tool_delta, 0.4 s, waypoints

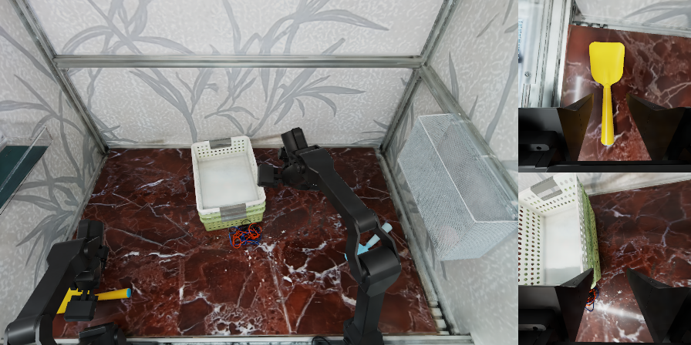R 70 719 554, -25 87 42, 97 24 8, 50. L -457 823 268, -37 93 -3, -10 -1 99, 50. Camera 887, 0 77 64, 100 0 0

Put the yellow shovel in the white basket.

R463657496464510543501 L500500500500500500499
